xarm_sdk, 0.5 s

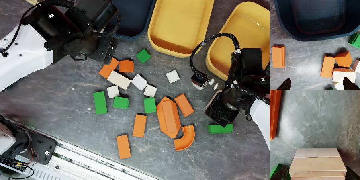R 312 -197 35, 0 -3 -100, 97 -26 1, 81. L 322 182 115, 28 -3 -96, -3 -100 2, 78. Camera 154 22 743, 14 4 -99, 36 -93 2
right.set_servo_cartesian([312.1, -196.9, 35.0, 179.7, 1.5, 75.0])
right.set_gripper_position(722)
left.set_servo_cartesian([321.6, 182.4, 115.0, 178.7, -16.3, -1.2])
left.set_gripper_position(695)

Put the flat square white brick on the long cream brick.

right.set_servo_cartesian([319.2, -171.5, 93.7, 173.5, -4.6, 54.8])
right.set_gripper_position(728)
left.set_servo_cartesian([321.5, 182.4, 115.1, 178.7, -16.3, -1.3])
left.set_gripper_position(702)
